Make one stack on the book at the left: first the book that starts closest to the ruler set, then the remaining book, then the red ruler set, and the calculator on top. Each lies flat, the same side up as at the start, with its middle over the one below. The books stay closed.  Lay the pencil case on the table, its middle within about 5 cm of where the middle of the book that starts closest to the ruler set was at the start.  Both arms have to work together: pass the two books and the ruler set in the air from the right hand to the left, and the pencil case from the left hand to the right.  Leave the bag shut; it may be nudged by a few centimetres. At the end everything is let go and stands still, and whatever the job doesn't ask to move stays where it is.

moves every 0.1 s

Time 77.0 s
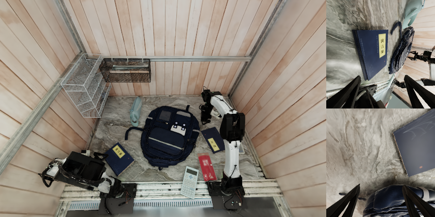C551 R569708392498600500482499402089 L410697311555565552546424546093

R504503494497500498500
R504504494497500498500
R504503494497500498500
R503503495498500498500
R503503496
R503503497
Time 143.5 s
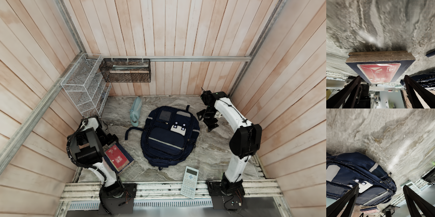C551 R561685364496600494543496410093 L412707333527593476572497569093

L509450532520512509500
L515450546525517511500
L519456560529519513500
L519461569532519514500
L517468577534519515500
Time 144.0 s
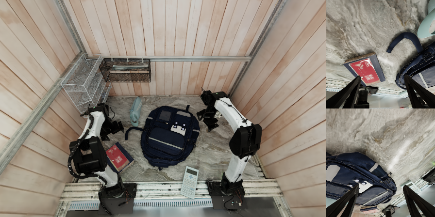C551 R561685364496600494543496410093 L420691351512599502587488549093

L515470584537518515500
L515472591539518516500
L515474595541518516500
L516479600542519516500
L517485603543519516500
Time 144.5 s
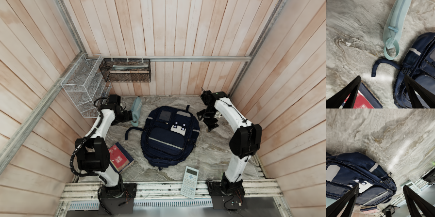C551 R561685364496600494543496410093 L430686379503592539597488520093

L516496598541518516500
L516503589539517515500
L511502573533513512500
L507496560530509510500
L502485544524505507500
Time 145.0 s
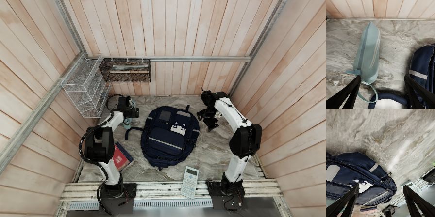C551 R561685364496600494543496410093 L435696399503580561600497500093

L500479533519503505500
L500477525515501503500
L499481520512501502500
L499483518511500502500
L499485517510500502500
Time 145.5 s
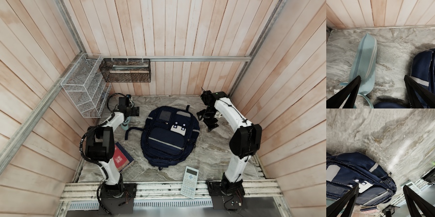C551 R561685364496600494543496410093 L435694404502573568600500497093

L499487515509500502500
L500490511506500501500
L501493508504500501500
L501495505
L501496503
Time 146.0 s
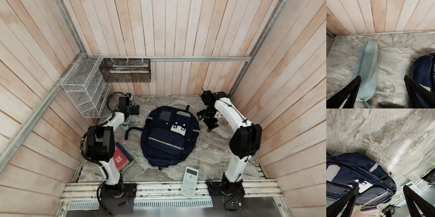C551 R561685364496600494543496410093 L435692407501569572600502497093

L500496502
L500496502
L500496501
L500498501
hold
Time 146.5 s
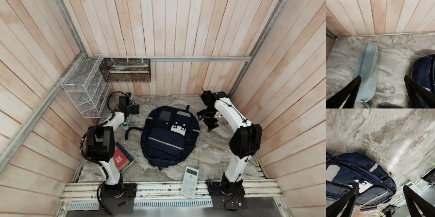C551 R561685364496600494543496410093 L435691407501568573600502497093

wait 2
L491498496
L482496493
L469494488
L458493483
L463497482
L475502482
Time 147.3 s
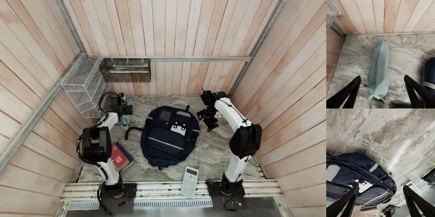C551 R561685364496600494543496410093 L421690405497569573600503501093

L492503486500503498500
L501501490501503498500
L503495494502503498500
L503492496503502499500
L502491496503502499500
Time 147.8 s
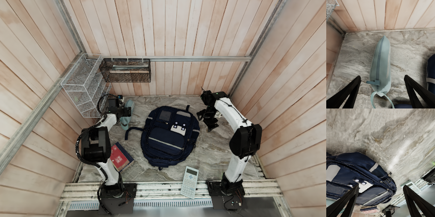C551 R561684364496600494543496410093 L420693403499570571600502500093

L502492495502502499500
L501492496
L501494498
L500499498
L499503498
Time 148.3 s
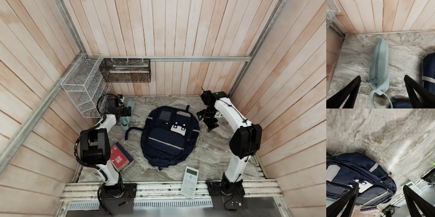C551 R561684364496600494543496410093 L422690403501568573600501497093

L498503499
L498501500
hold
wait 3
L496508501500501500500
L492515502500502500500
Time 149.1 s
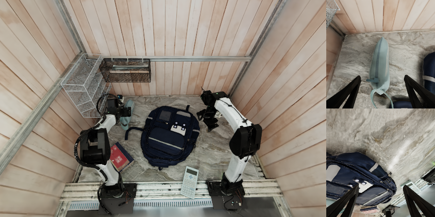C551 R561684364496600494543496410093 L421691402501568573600501497093

L493524504
L497532506
L502539507
L503539508
L503536508
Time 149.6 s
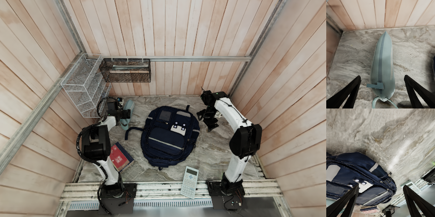C551 R561684364496600494543496410093 L418700404501568573600501497093

L503534509
L504533508
L504533507
L504525505
L503517503
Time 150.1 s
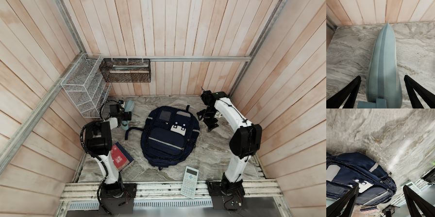C551 R561684364496600494543497410093 L418708406501568573600501497093

L503511502
L503511501
L504512500
L504512499
L503512499
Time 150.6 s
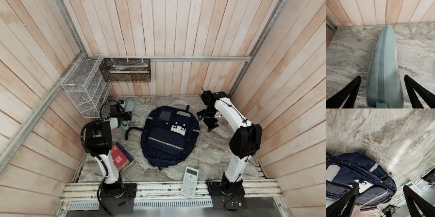C551 R561684364496600494543497410093 L418709407501568574600502497093

L503510498
L503505499
L502501500
L502499501
hold
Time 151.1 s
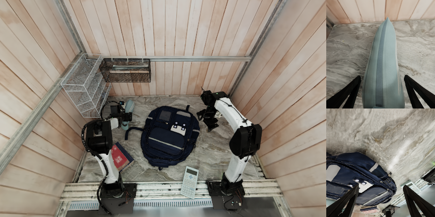C551 R561684364496600494543497410093 L419711406502569573600501496093

hold
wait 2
L500499500500501500460
L500500500500501500460
L500499501500500500472
L499499500500500500481
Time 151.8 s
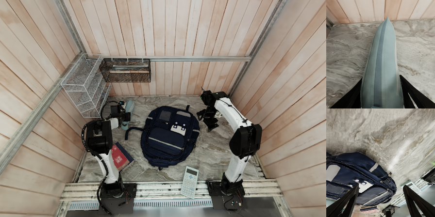C551 R561684364496600494543497410093 L419711406502569573600501496068

L499499501500500500481
L499499501500500500481
L500489500
L500478500
L510464494500504500490
L520451488501507500490
L537439477503513500490
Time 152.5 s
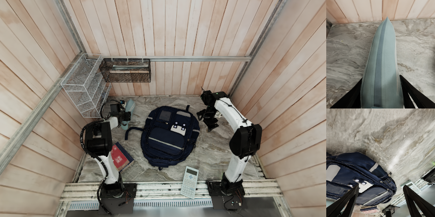C551 R561684364496600494543497410093 L422705404505570571600500493068

L550434470504518500490
L560444459502522500490
L563461450499524500490
L565479444496525501490
L565487442496526501490
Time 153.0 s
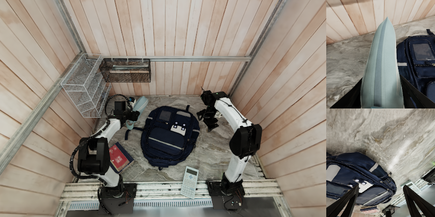C551 R561684364496600494543497410093 L446686391525567570594501465068

L565491442497526501490
L564491442498526500490
L564494443499525500490
L563496444500525500490
L563500445500524500490
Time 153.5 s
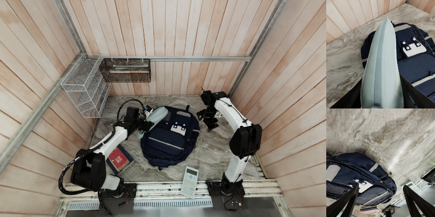C551 R561684364496600494543497410093 L474684370547568556576501435068

L562502446500522500490
L561504448500521500490
L560506450500519500490
L556506457501516499490
L554507463502513499490
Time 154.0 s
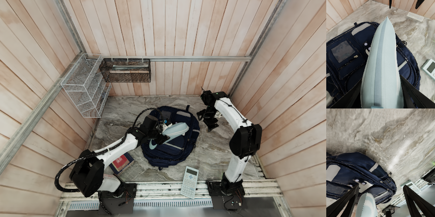C551 R561684364496600494543497410093 L499686350561569538552500415068

L542509475502508499490
L532510483501504499490
L515505495
L505500502502497499490
L500498504502496499490
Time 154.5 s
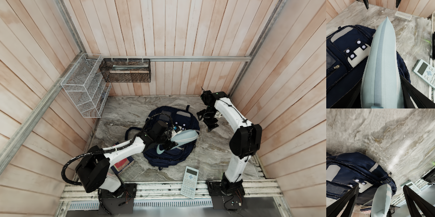C551 R561684364496600494543497410093 L512689342565569531543500410068

L499499504502497499490
L499499503501497499490
L499500502
hold
hold
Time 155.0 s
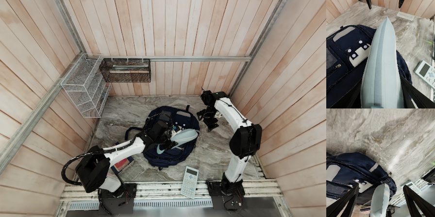C551 R561684364496600494543497410093 L512690343565569533545501411068

L500498500
L500497500
L500498500
L500498500
L499498500
L499498500
R488504494 L500498499
R476508488 L500498500
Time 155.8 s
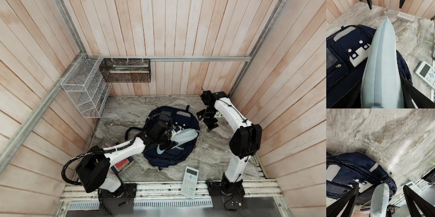C551 R560685363496600495543497410093 L512690343565569534546501411068

R462512481 L500498500
R455516476
R453517476
R454517476499504500500
R460514480500505500500
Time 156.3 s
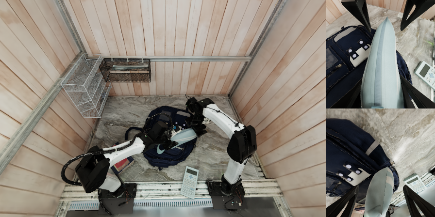C551 R541689354497600495547497412093 L512689343565568534546501411068

R466511482500505500500
R480508489499505500500
R492506494499505500500
R500506496498504499500
R502506497498503499500
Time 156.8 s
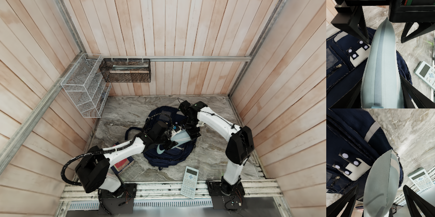C551 R534690351496600497545499411093 L512689343565568534546501411068

R502506496498502499500
R502506496498502499500
R502506496
R501503498
hold
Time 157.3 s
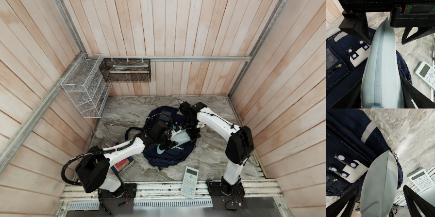C551 R534691350497600495543497410093 L512689343565568534546501411068

hold
hold
hold
R500500500500500500460
R500501500500499500460
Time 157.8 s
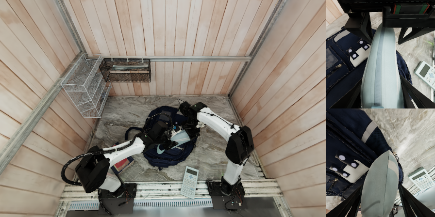C551 R534691351497600496543498410066 L512689343565568534545501411068

R500501500499499500461
R500501499499499500480
R500500499499499500481
R500500499499500500481
R500500499499500500481
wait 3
L499500500500500501527
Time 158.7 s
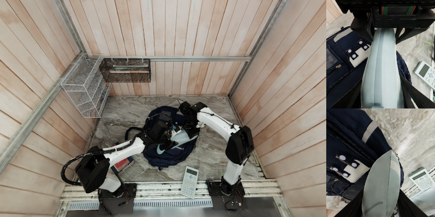C551 R534691351496600496543498410056 L512689343565568533545501411070

R500501499 L499500500500500500527
L499500500500500500521
hold
R499501502 L495489497
R499501502 L490477495
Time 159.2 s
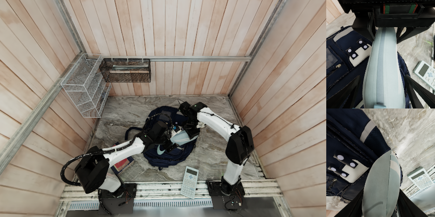C551 R534691350497600494543496410056 L511688342565568533545500411093

R499501502 L484463492
R499501502 L480454491
R512498507 L483463484496496504500
R525496511 L489476476491493508500
R546492518 L502497460485485513500
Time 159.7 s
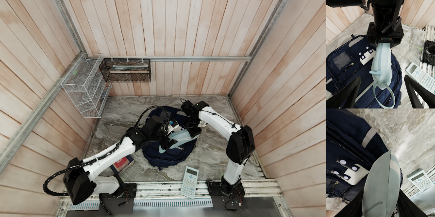C551 R539691353496600495541497409056 L508669338564567537549501413093

R561488521501498500490 L511512446481478517500
R570484522501495500490 L517527439479473519500
R573480522501493500490 L518537443480468520500
R572478523502492500490 L516548449481465521500
R572482523501491500490 L515551451483465520500
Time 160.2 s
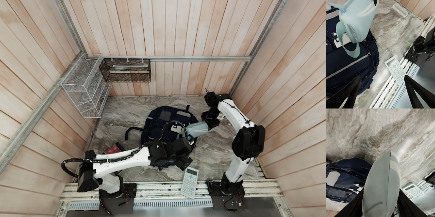C551 R568686365495600497538499408056 L522675310544585530566493425093

R572492522499490499490 L515553455485465519500
R572500523497490499490 L516554456486466518500
R569508525497489499490 L513557461487467518500
R568513528498489499490 L510560465487468518500
R556531529498489499490 L501553476489472517500
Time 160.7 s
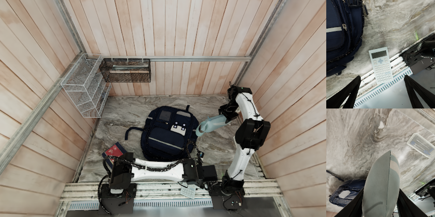C551 R595686376494600497541500409056 L534692293521595524586494449093

R545546530498489499490 L495545483490477515500
R529557527498490499490 L488530490493484512500
R519558530500491499490 L486519493496490510500
R513545526503494498490 L486513496498495509500
R510533520503496498490 L486512496499497508500
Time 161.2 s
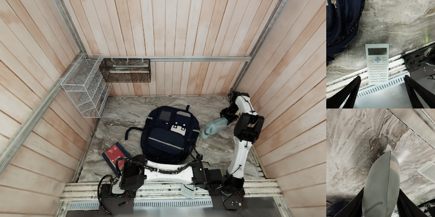C551 R608707386493599491549495413056 L537699290512597519594495466093

R507521514504497498490 L486514497499498509500
R505518507502498498490 L486515497499499509500
R504515503 L487514497499500508500
R503513499 L491510497499500506500
R503510498 L494504498500500503500
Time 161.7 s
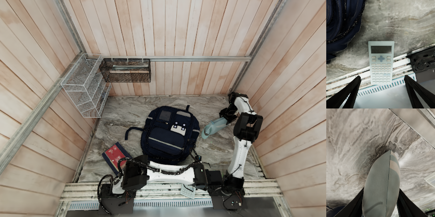C551 R609711389494600495551499414056 L534702289506598518595500468093

R502509497 L496502499
R502508497 L498502500
R502508496 L498502501
R502507497 L498502501
R502505497
